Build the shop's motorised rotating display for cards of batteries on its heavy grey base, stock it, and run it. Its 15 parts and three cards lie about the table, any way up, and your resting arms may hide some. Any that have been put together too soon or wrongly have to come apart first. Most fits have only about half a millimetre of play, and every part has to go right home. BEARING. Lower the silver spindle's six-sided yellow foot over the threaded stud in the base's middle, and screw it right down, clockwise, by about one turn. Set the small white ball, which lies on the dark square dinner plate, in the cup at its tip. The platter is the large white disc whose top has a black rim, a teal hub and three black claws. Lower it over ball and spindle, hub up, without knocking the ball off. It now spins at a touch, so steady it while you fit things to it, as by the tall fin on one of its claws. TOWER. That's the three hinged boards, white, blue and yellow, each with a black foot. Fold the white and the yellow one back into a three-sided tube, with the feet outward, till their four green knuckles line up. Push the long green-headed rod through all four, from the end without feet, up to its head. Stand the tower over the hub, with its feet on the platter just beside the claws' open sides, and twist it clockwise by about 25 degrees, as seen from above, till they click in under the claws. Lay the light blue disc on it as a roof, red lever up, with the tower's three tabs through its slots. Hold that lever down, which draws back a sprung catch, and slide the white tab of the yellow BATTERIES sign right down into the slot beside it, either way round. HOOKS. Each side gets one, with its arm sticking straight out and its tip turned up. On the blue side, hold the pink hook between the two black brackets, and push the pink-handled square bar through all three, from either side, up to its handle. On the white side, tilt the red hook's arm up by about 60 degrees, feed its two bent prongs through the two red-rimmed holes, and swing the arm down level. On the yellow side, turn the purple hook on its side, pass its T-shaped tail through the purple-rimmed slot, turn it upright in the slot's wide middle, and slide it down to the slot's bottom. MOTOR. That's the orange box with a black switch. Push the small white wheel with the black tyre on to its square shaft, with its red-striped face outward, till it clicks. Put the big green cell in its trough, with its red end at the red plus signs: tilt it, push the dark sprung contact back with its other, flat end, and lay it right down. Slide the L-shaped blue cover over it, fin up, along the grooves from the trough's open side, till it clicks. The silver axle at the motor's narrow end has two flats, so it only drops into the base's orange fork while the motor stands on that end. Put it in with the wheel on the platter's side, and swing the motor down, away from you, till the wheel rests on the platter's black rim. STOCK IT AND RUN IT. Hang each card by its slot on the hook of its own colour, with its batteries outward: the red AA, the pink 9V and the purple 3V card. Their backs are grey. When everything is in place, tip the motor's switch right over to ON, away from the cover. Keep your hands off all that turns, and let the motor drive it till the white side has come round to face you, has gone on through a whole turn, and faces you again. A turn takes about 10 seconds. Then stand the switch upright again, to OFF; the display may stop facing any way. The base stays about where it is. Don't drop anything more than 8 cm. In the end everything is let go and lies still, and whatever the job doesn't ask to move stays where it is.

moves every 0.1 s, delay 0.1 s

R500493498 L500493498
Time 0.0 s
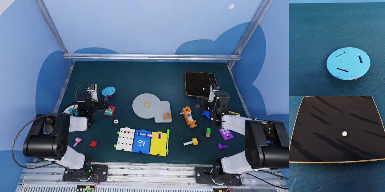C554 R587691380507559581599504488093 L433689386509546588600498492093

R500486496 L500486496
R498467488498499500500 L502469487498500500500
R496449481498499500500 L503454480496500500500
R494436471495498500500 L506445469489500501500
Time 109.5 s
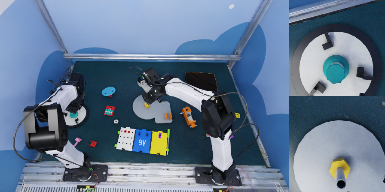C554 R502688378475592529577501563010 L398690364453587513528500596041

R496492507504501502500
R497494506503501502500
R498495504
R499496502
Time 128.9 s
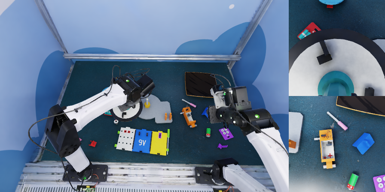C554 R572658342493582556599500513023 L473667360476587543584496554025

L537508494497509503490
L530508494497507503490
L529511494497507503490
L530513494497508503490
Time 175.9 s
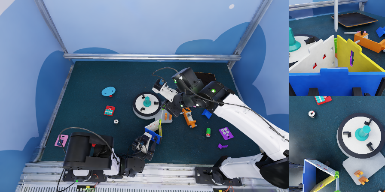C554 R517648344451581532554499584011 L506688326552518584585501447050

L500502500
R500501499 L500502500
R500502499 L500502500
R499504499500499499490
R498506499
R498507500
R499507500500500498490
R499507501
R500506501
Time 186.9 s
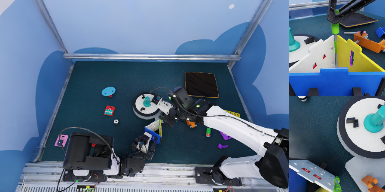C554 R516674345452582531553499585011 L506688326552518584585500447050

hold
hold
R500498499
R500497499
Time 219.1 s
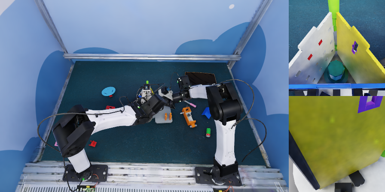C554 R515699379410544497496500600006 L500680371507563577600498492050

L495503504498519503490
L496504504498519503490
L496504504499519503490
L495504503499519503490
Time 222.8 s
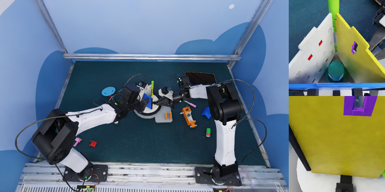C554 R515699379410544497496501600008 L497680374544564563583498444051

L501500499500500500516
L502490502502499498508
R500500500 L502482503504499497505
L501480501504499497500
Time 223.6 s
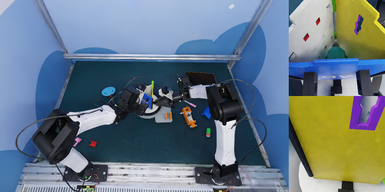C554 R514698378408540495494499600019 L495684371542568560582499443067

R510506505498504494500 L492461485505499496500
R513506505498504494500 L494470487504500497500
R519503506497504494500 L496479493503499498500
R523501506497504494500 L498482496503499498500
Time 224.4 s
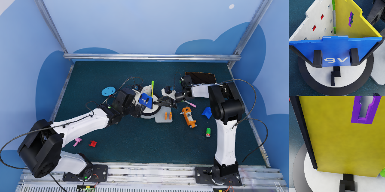C554 R518697378408539494493499600024 L491678366543568559582499443067

R519497506498504494500 L502479502505499496500
R519498504498504493500 L501485502504499497500
R518497505498504493500 L501491503
R518497505498504493500 L501495503
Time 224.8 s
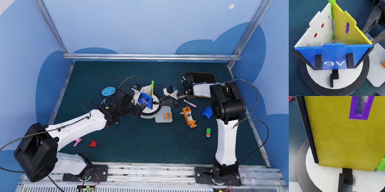C554 R520696378408539494493498600024 L492674365545565561582498443067

R516497505498504494500 L501495503
R514498504498504494500 L501496503
R512498504498504494500 L501496503
R511499504498504493500 L502496502
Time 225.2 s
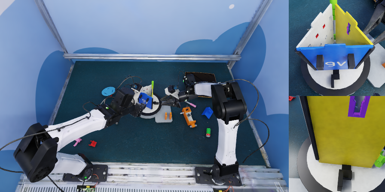C554 R522695378408539494493498600024 L491674365544565562582498443067

R511499504498504493500 L502496502
R511499504498504493500 L501497502
R510499505499504494500
R508500505500503494500
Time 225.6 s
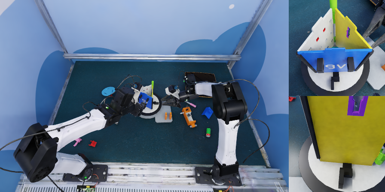C554 R523695378408539494494500600024 L492673366545564563582498443067

R504502503500502495500
R502503501499501496500
R501504500
hold
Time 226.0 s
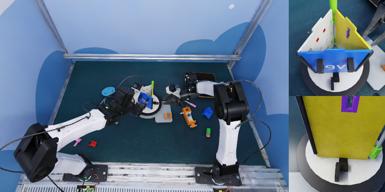C554 R524695379410544496496500600024 L492673366545564563582498443067

hold
hold
hold
R502498498499502500500 L496503500496498501500
R504495496498505499500 L492506499493495501500
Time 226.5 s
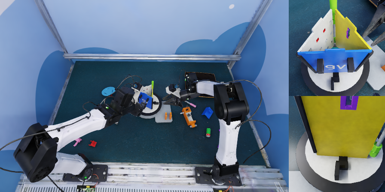C554 R525695379410544496496501600024 L492672366545564563582498443067

R512487490496512495507 L483515496484489502494
R520480485494519491507 L473527492475484503494
R529476482491527486512 L464538487466478505490
R534476483489533483509 L459547482459475506493
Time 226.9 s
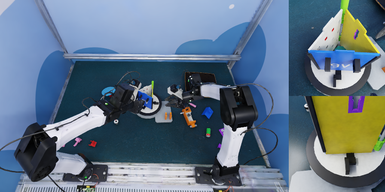C554 R528690374413549504508506600032 L489672367540569560587492452060

R537487481487538481512 L457551476455474506490
R539499479484540479508 L455551471453473506494
R542511478482542479512 L455550467452473506492
R545517478481543478508 L456547464451473505495
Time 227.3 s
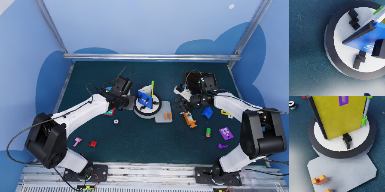C554 R539681366428565526543511590048 L477682367523589540597484481049

R547525475481544478508 L458544462452473505500
R547530472481544478500 L459541460452474504500
R547538472482543478500 L464535459455476504500
R547543473483541478500 L468529461458478503500
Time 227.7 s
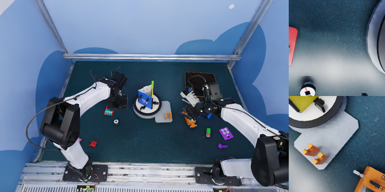C554 R551684357456582538577512563057 L464694365512599508598487514045

R542542477486536481500 L477521462466484503500
R537538481489531483500 L484514465472488502500
R528527488493523487500 L491507468480493502500
R520519493496516491500 L494504473484496501500
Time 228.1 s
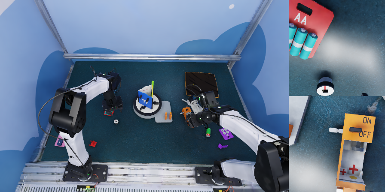C554 R561695349483593534594506533057 L458700361511598486595494532045

R512513497498510494500 L495503475487497502500
R508511497499505496500 L495504477487497502500
R505510498499503496500 L495504478488498502500
R504510498499501497500 L495504478488498502500
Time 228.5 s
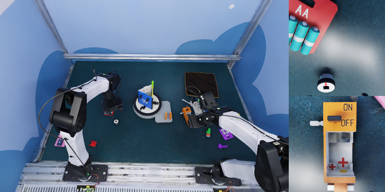C554 R564697348490594533597502523057 L458700360511598483594495533045

R503509498 L495503480489498502500
R503509498 L496502484492499501500
R502507499 L497501489494499501500
R501504501 L499501493497500501500
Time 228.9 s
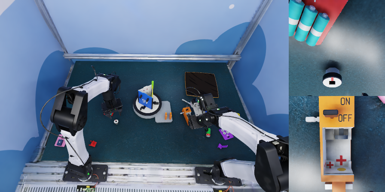C554 R565698347492594532598501522057 L456701356510597476594499535045

R500501502 L499501496
L500501498
hold
hold
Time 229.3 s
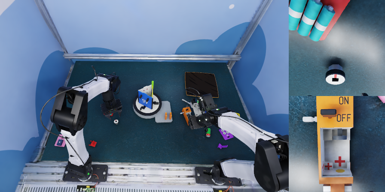C554 R565699348492594533598500522057 L456701355510596474594500535045

hold
L501504497500501500500
L503508496500502500500
L504512495501503500500
L505514498502504499500
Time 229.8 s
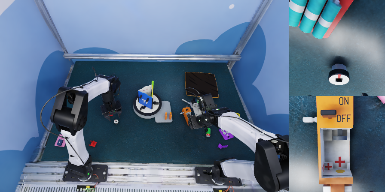C554 R565699348492594533598500522057 L456702353509596472594502535045

L506514500503504499500
L505511503503504499500
L505510504504503499500
L505510504503503499500
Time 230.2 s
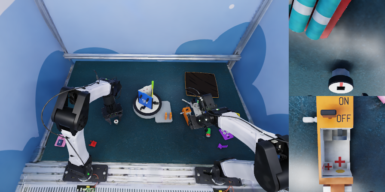C554 R565699348492594533598500522057 L456706351508595471594502534045

L504511503503503499500
L504509504503503499500
L504508504503502499500
L504507504503502499500
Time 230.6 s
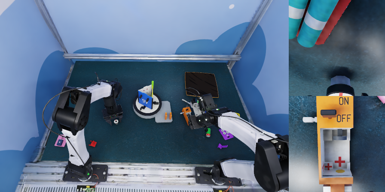C554 R565699348492594533598500522057 L456708350508595471594502533045

L504505504503502499500
L503504504503502499500
L503503505503502499500
L503502504502502499500
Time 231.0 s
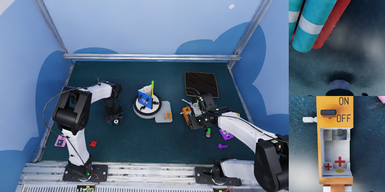C554 R565699348492594533598500522057 L457709350508596472594502533045

L503502504502502499500
L503502504502502499500
L503501504
L502501503
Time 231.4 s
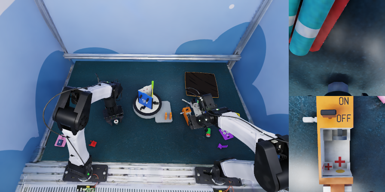C554 R565699348492594533598500522057 L457710351508596473595501532045

hold
hold
hold
hold
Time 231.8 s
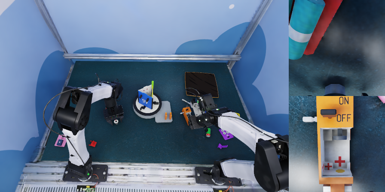C554 R565699348493594533598500522057 L457710351509596473595500531045

L500499500500500500489
L500499500500500500489
L500499500500500500469
L500499500500500500475
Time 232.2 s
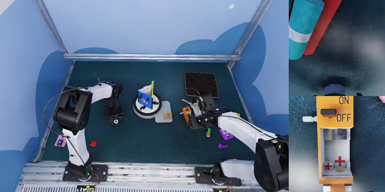C554 R565699348493594533598500522057 L457710351509596473595500531030

L500499500500500500485
L500499500500500500486
L500499500500500500486
hold
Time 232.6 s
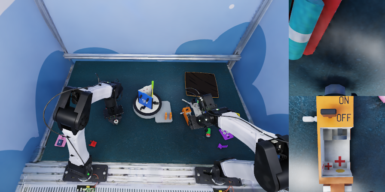C554 R565699348493594533598500522057 L457710351509596473595500531025

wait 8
L500496500
L500492500
L500484500
L500478500
L500477500
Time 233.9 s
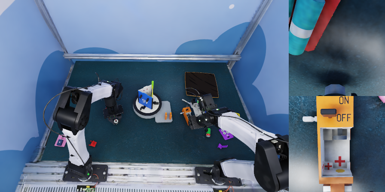C554 R565699348493594533598500522057 L457709351508596473595501531025

L500477499
L499483499
L499488499
L500492499
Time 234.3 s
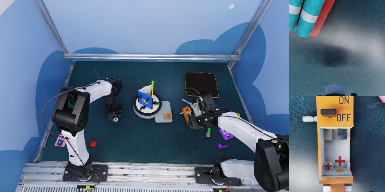C554 R565699348493594533598500522057 L457704351508596472595501531025

L500493500
L500493501
L500493501
L500493501
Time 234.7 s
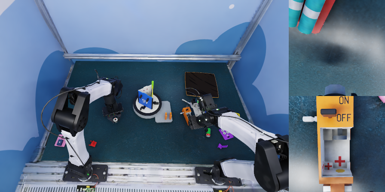C554 R565699348493594533598500522057 L457704351508596472595501531025

L500495501
L500498501
hold
hold
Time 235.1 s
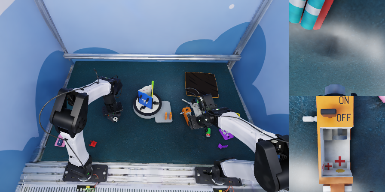C554 R565699348493594533598500522057 L457702351509596473595500531025

hold
R499504501
R498507502
R497512504
R497514507
R497512509
R498508509
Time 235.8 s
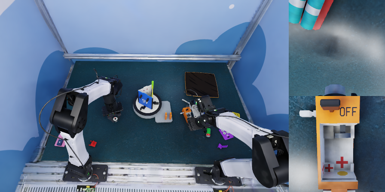C554 R565703347493595530597500522057 L457702351509596473595500531025

R497506510503501501500
R498506509503501501500
R498507508
R498506507
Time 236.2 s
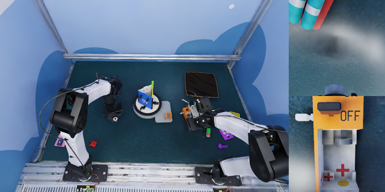C554 R565706348493595531597500522057 L457702351509596473595500531025

R498504507
R499504507
R499502506
R499501505
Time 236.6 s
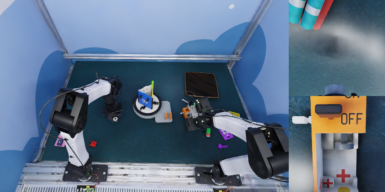C554 R564707349493595531597500522057 L457702351509596473595500531025

R499500504
R499500504
R500500504
R500501503
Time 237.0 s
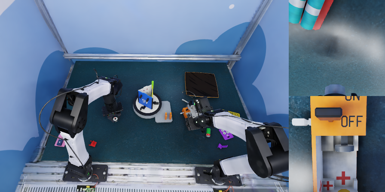C554 R564708350492594532597500522057 L457702351509596473595500531025

R500500502
hold
hold
hold
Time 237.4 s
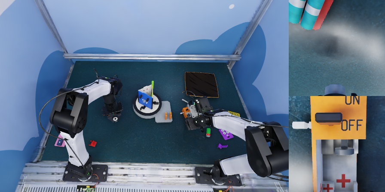C554 R564708350492594533597500522057 L457702351509596473595500531025

R501500500500501500494
R501500500500501500494
R501500500500501500474
R501500500500500500477
R501500500500500500488
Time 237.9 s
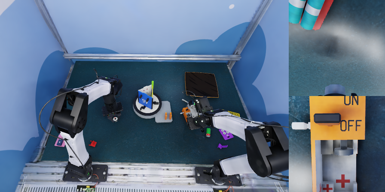C554 R564708350492594533598500522040 L457702351509596473595500531025

R500500499500500500491
R500500499499500500491
R500500499500500500491
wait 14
R500497500
R500493500
R500485500
R500478501
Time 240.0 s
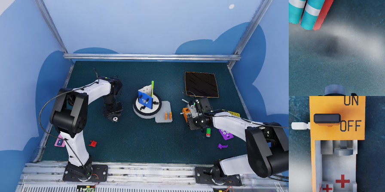C554 R564707350492594532598500522039 L457702351509596473595500531025

R499475504
R497474510
R496477514505500501490
R496482515505500501490
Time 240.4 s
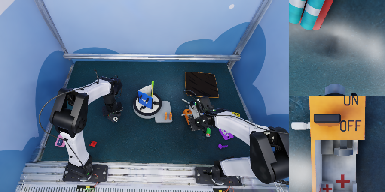C554 R565705346494596528598500521039 L457702351509596473595500531025

R496485515505500501490
R496485516506499501490
R495485518507499501490
R495485518507499502490
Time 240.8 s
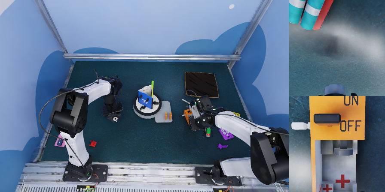C554 R565704346494596527598500521039 L457702351509596473595500531025

R496486517507499501490
R497491511505499501490
R498495507503499501490
R499497504
